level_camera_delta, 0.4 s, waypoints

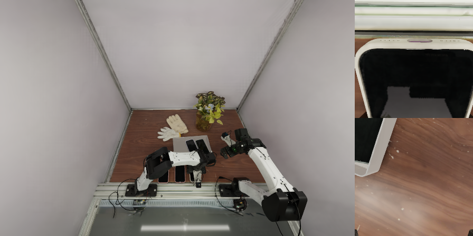R 334 753 345, -14 95 29, 91 0 42, 94. L 111 862 246, -3 100 1, -100 -3 0, 76. Camera 893, -1 76 65, 100 1 0

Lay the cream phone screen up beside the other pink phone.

R500500500500500500500 L502513503500500499480
